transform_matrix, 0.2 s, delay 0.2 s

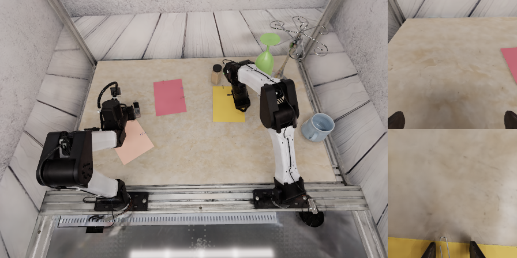R 420 -214 16, -2 -28 -96, -100 -7 5, 34. L 400 327 90, 89 13 -43, 12 -99 -6, 95. Camera -122 9 825, 47 1 -88, -1 -100 -2
right matrix: 0.078 -0.997 -0.024 0.420 -0.957 -0.068 -0.283 -0.214 0.281 0.045 -0.959 0.016; gripper: 0.034
left matrix: 0.435 0.118 0.893 0.400 0.000 -0.991 0.132 0.327 0.901 -0.058 -0.431 0.090; gripper: 0.095

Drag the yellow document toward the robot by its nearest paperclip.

right matrix: 0.105 -0.994 0.013 0.423 -0.959 -0.105 -0.263 -0.210 0.263 0.015 -0.965 0.009
